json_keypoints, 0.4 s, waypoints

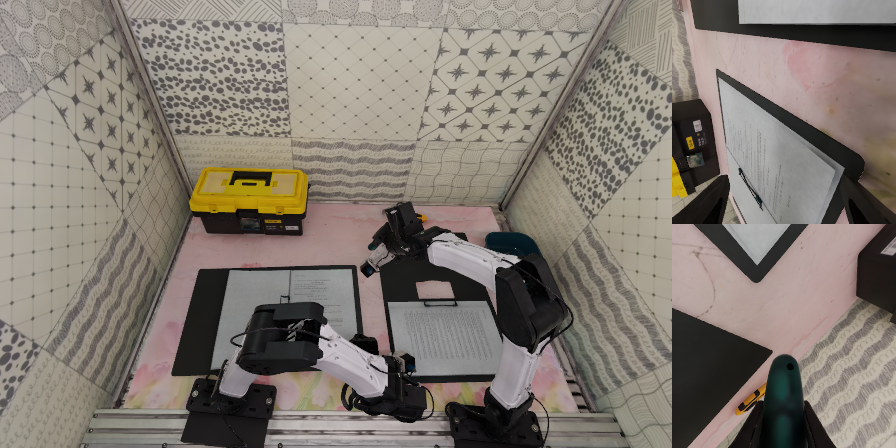R 416 -31 137, 58 31 -75, 37 72 59, 26. L 122 10 55, 75 13 -65, -63 -17 -76, 81. Camera -208 67 902, 66 4 -75, 8 -100 3
{"right": {"points": [346.2, -68.4, 227.2, 407.3, -47.4, 123.5, 424.6, -14.1, 150.7]}, "left": {"points": [31.7, -5.0, 132.6, 89.7, 1.7, 16.2, 153.5, 19.0, 93.0]}}

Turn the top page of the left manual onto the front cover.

{"right": {"points": [346.2, -68.3, 227.2, 412.2, -37.9, 131.2, 419.6, -23.5, 143.0]}, "left": {"points": [32.9, -3.4, 127.2, 91.9, 4.1, 11.1, 155.4, 20.2, 89.3]}}
